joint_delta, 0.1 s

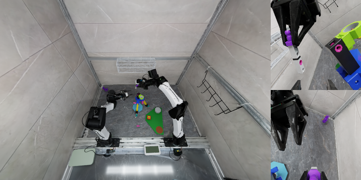R joints 28 121 133 -56 -39 -63, 420 36 332, 20 82 -54, 90 7 44, 19. L joints -7 96 48 54 64 36, 384 107 271, 32 -94 5, -71 -28 -64, 35. Camera -122 65 910, 65 -1 -76, -1 -100 0

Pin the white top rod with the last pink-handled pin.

R517480529474563611481 L507422425393520495499
